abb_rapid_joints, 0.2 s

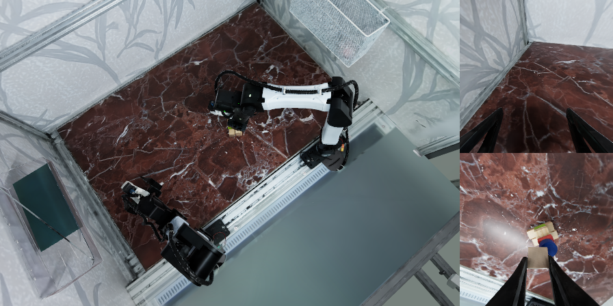R joints 44 102 86 -63 4 9, 278 -55 129, 19 8 -98, 57 -82 4, 29. L joints 17 77 7 47 0 0, 312 395 70, 88 26 -40, 29 -96 0, 92. Camera -10 188 1064, 21 -16 -96, -60 -80 0
T_ROB_R: MoveAbsJ [43.9,102.0,86.5,-63.4,4.0,8.6], vmax, fine, tool0;
T_ROB_R: g_MoveTo 28.5;
T_ROB_L: MoveAbsJ [17.0,76.9,7.0,47.2,-0.3,0.2], vmax, fine, tool0;
T_ROB_L: g_MoveTo 92.2;

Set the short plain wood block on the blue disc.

T_ROB_R: MoveAbsJ [40.1,99.9,88.0,-63.6,-0.9,-5.5], vmax, fine, tool0;
T_ROB_R: g_MoveTo 17.6;
